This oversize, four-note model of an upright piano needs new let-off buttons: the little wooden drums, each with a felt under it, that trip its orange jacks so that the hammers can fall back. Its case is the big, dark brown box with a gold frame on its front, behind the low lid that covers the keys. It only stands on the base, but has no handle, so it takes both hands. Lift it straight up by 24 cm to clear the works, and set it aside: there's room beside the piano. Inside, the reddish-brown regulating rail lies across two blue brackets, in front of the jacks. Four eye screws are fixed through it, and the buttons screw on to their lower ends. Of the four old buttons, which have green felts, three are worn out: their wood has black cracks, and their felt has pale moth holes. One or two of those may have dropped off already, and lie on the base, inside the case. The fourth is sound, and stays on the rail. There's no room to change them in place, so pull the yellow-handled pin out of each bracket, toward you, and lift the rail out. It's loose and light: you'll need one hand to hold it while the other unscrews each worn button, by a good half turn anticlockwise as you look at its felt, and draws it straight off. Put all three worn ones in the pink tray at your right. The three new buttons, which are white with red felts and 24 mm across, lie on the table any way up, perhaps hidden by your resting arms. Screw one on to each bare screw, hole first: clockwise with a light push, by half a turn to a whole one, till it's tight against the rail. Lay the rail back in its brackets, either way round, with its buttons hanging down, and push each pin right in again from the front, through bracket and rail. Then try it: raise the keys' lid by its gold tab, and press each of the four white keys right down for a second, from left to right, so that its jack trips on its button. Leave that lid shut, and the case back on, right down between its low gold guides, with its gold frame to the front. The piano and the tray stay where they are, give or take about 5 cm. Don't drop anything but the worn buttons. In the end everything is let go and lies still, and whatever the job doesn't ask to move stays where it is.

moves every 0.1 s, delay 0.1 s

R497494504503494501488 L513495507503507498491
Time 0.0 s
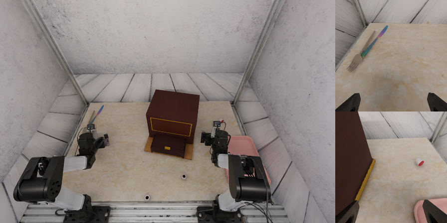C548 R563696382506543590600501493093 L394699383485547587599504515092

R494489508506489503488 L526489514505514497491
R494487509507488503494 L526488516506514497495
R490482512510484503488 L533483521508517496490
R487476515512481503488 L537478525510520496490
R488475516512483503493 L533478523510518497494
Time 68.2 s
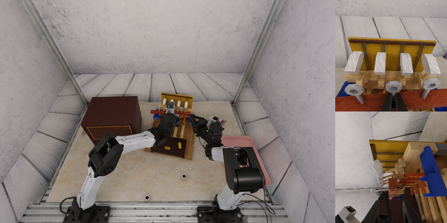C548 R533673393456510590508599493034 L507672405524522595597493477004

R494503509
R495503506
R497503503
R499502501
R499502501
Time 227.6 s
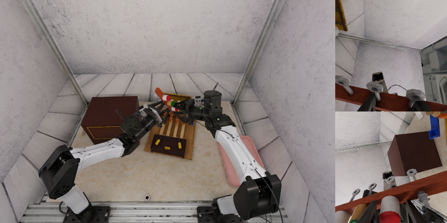C548 R505633373418528549529595494043 L497630378569478569465407505048

R498502499572476461500 L501501499
R498501499553483471514 L502501498
R498501499533489482514 L502501498
R498501499517494491508 L502501498
R498501499509497495500 L501502500
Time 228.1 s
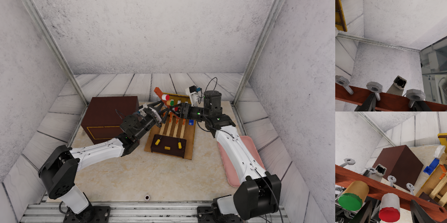C548 R505633373418528549554567552056 L497630378569477569464407505048

R498501499504498498500 L501502500
R498501499 L501502500
R498501499518494490500 L501502499
R498501499534489482500 L501502500
R498501499531490484500 L501502500
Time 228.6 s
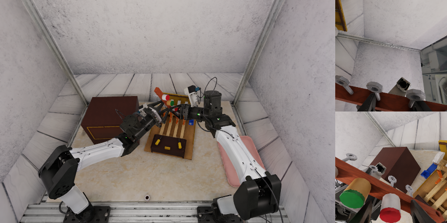C548 R505633373417528549556553564056 L497630378569477568465406505048

R498501499520493489500 L501502500
R499501499510497494500 L500502501
R499502499504498497500 L499502502
R499502499 L498502502
L498501502
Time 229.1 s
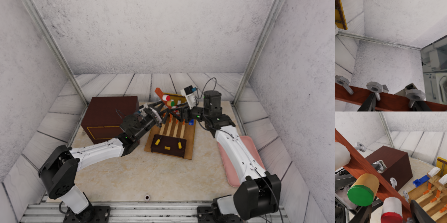C548 R505633373417528549556533576056 L497630377571478567465406505048

L499501502
L499501501
hold
hold
hold
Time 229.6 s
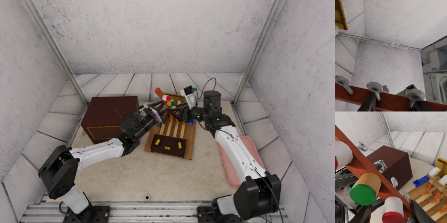C548 R504633373417528549556533576056 L497630378570478568465406505048

hold
hold
hold
hold
hold
R502498500500502500500
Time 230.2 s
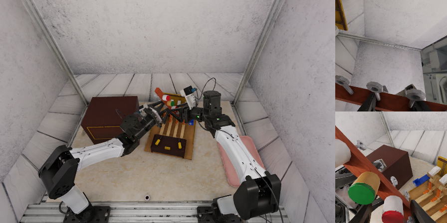C548 R504634373417528548556534576056 L497630378570478568465406505048

R503497500500504498500
R505496500500506497500
R506494500501507497500
R506491500502506498500
R505488499503504499500
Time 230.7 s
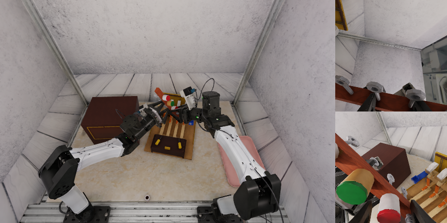C548 R505636374420532551560535572056 L497630378570478568465406505048

R504487498504503500500
R503486497504502500500
R502485497504502500500
R502487497504501500500
R501490499
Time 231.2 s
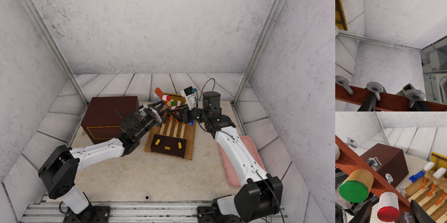C548 R506634373422532554562533571056 L497630378570478568465406505048

R501496500
hold
hold
hold
R500501501500500500493
R500501501500500500493
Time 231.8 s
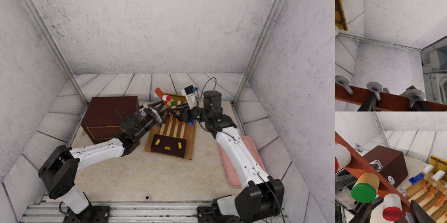C548 R506632373422531554562533571053 L497630378570478568465406505048

R500501501500500500486
R500501501500500500486
R500501501500500500486
R500501501500500500486
R500501501500500500486
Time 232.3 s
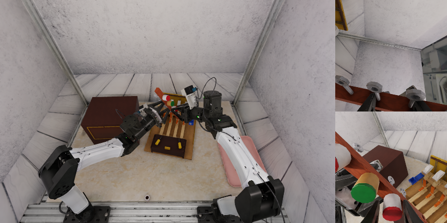C548 R506632373422531554562533571029 L497630378570478568465406505048

R500501501500500500486
R499500500500499500486
R499500500500499500493
R499500500500499500493
R499500500500499500493
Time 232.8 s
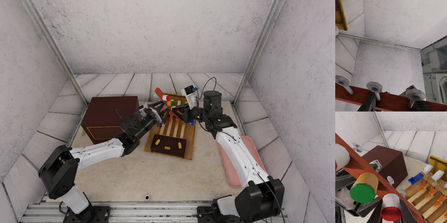C548 R506633373422531555563532571024 L497630378570478568465406505048

hold
hold
hold
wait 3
L500501500500500500509
hold
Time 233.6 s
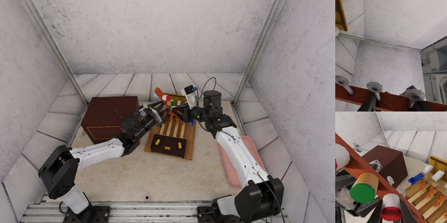C548 R506633373422531554563532571024 L497630378570478568465406505048

hold
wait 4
L500499501502500498500
L500499502503500497500
L501499502505499496500
L502500503506499495500
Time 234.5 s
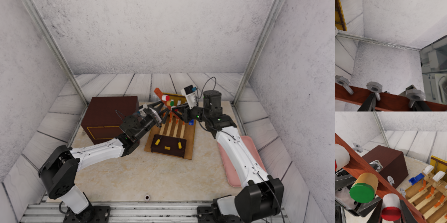C548 R506632373422531554562532572024 L497630377569476568464407503048

R501502500 L502500504507499494500
L502500504507499494500
L502499504507499494500
R499501499 L501499504507499494500
R498501498 L501499504507499494500
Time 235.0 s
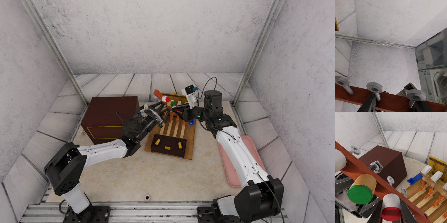C548 R507632374423531555563531571024 L497630378567467566459409496048

R498502497 L501499504507499493500
R497502497 L501499503505499495500
R497502496 L500499503504500496500
R497502496498498501490 L500499503502500497500
R497502496498498501490 L500499503501500497500
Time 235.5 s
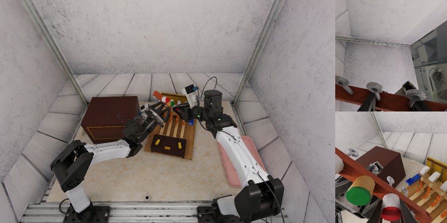C548 R507632374423531556564530571024 L498630378566461565456410491048

R497502496498498501490 L500500503
R497502496498498501490 L500499503
R497502496498498501490 L501500502
R497503496498498501490 L501500502
R497502496 L501500502
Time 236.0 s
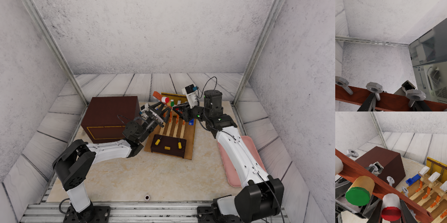C548 R507632374423531556564530571024 L498630378565459564455411489048

R497502496 L500500502
R497502496 L501500502
R497502496
R497502496
R497502496 L500499502
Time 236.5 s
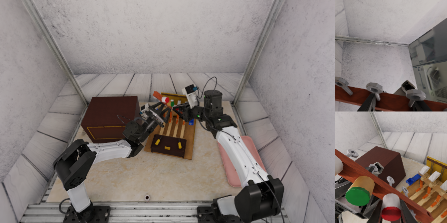C548 R507632374423531556564531570024 L498630378565459564455411489048

R497501496 L500498501
R497501496 L500498501
R497500496 L500498501
R497500496 L500498501
R497500496 L500497501500500500490
R497500496 L500497500
R497500496 L500497501
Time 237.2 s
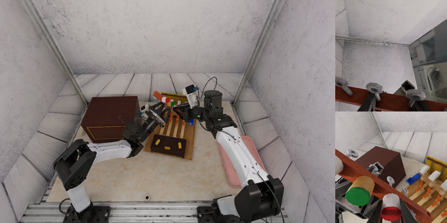C548 R507633374424531556564532570024 L498630378565460564455411490048

R497500496 L501497500
R497500496 L500497500
R497500496 L501498500
R497500496 L500498500
R497500496 L500497500
R497500496 L500498500
R497500496 L500498500
R497500496 L500497500
R497500496 L500498500
R497500496 L500498500
R497500496 L500498500
R497500496 L500498500
R497500496 L499498500
R496500495 L500498500
R496500495 L499498500
R496500495495499503507 L500498500
R496500495490501506500 L500498500
R496500495486503509500 L500498500
R496500495483504511500 L500498499
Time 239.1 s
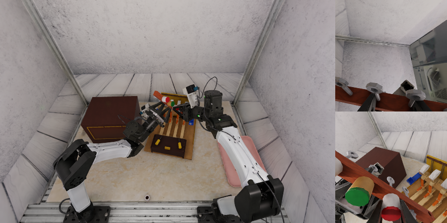C548 R507632375424531557565538566024 L498630379565460564454411491048

R496500495482504512500 L500498499
R496501495480505512500 L500498499
R496501494479505513500 L499498499503499501490
R496501494478505513500 L500498498503499501490
R496502494477505514500 L500498498503499501490
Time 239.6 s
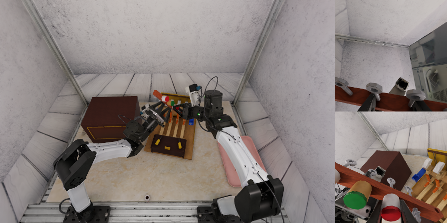C548 R507632375424530557563555555025 L498630379565460565453412493048

R496501494477505514500 L500498499503499501490
R496501494477505513500 L499499499
R496501494478505513500
R496501495479505512500
R497501495480505511500
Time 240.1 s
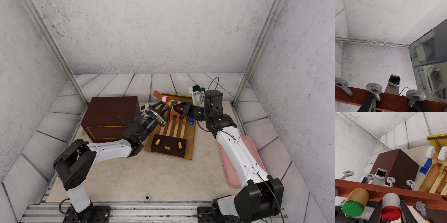C548 R507632374423530556555576535024 L498629379565459564455412489048

R497501495480505511500
R497501496479506512500
R497501496478506512500
R497500496478507512500
R497500496478507512500
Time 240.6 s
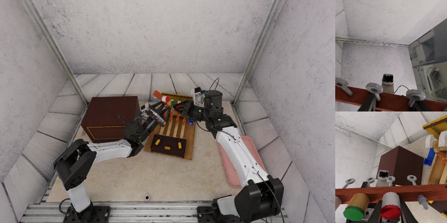C548 R507632374423531556546588515025 L498630379565459564454412489048

R497500497479507512500
R498499497479507512500
R498499498480507511500
R498499498481507511500
R499499499482507510500
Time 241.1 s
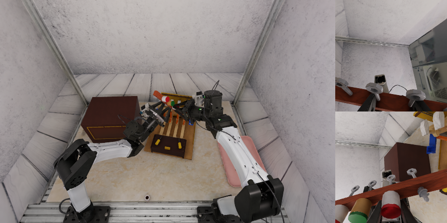C548 R506632374422531555531595491024 L498630379565459564454412490048

R499499499487505507500
R499499499490504504500
R499500499493503502500
R499499500495503501500
R499499500496502501500
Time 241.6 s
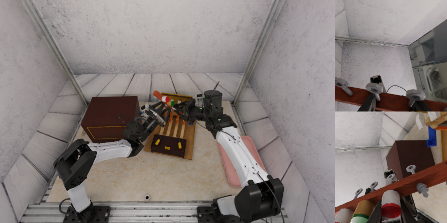C548 R506632373422530554525595482024 L498630379565459564454412490048

R500499500497502500500
R500499500498502500500
hold
hold
hold
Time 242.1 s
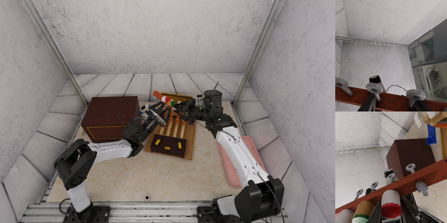C548 R506632373422531554524595479024 L498630379565459564453412490048

hold
hold
hold
R500501501501500499514
R500500501501500499513
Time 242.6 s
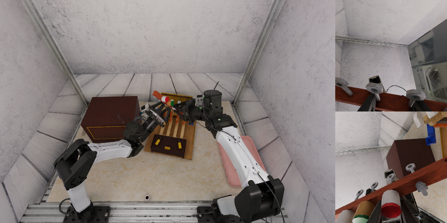C548 R505632372421532553523595477028 L498630379564459564453412490048

R502500503502501499509
R514495515506506498500
R515494517508507498500
R513494516508507498500
R509494515507505498500
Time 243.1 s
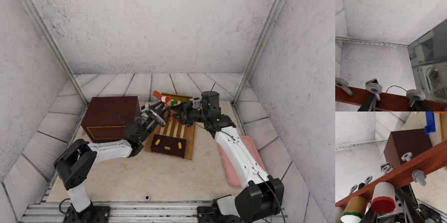C548 R504633371420533550523594475037 L498630379564458564454412490048

R506496513505504499500
R504498512502503499500
R503499512
R502500510
R502499507
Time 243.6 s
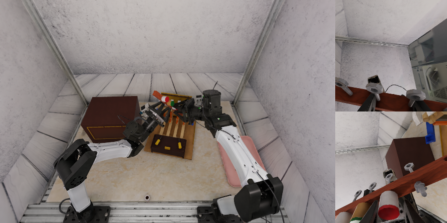C548 R505633374422533553524594477037 L498630379564458564454412490048

R501498505
R501498504
R501498504
R501498504
R501498504
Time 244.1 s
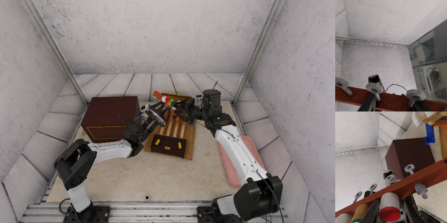C548 R506633374422532554524594477037 L498630379565459564454412490048

R500499503
hold
hold
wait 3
R500500499500500500491
R500500499500500500491
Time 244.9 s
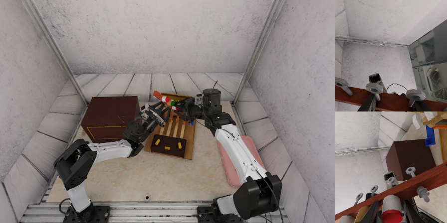C548 R506633375422532554524595478034 L498630379565459564454412490048

R500500499500500500482
R500500499500500500482
R500500499500500500484
R500500499500500500491
R500500499500500500491
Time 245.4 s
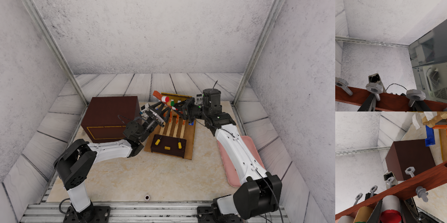C548 R506633375422533554524594477024 L498630379564459565454412490048

R500500500500500500491
hold
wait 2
L500499500500500500514
L500499500500500500510
L500499500500500500507
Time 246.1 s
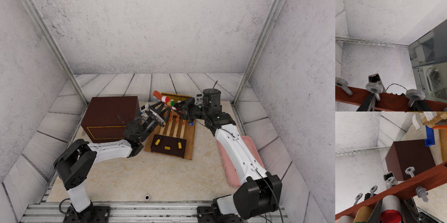C548 R506633375423533554524594477024 L498630379564459565454412490059

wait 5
L501501502
L502500504
R499500499496501503490 L503500505499501500500
R499500499492502505490 L504500505
R500500499489504507490 L505501504
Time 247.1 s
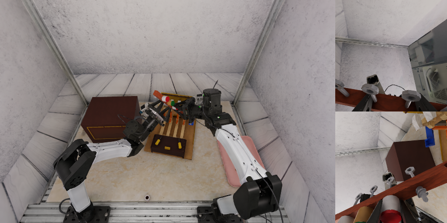C548 R506632375423532555523594476024 L498629380564459565454412490058

R500500499486504508490 L505501504500503499500
R499501498489503507490 L505502503500503499500
R499502498491502505490 L504502503500503499500
R499504498493501503490 L504505502
R499504497495500502490 L505505502
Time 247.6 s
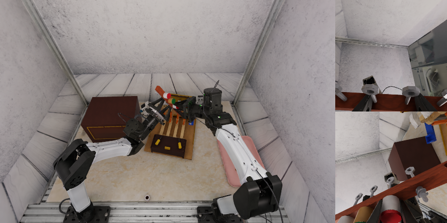C548 R507631376423531556515594468024 L498627380564459565454412490058

R499505497495500501490 L504505502
R499505497496500501490 L504505502
R499504497496500501490 L504505501
R499504498 L503505500
R499503498 L503504499
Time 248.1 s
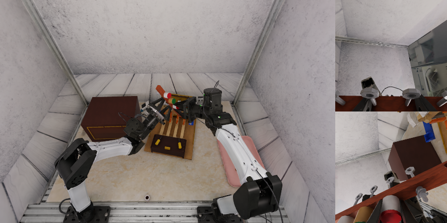C548 R507632376423532555514593465024 L499628381564459564453412491058

R498502498 L502503499
R499501499 L502503499
R499501499 L501503500
R499501499 L501502500
R499501499 L500502500
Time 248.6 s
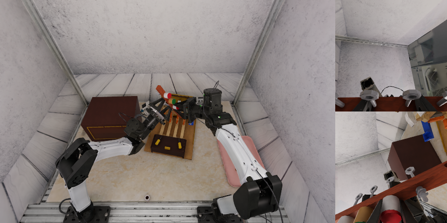C548 R507633375423533555513592464024 L499628381565459564453412491058

L500502500
L500502500
L500502500
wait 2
L501502501
L502503502
L502503502500500500460
L501502501500499500460
L500498501500499499460
L500498501500499499460
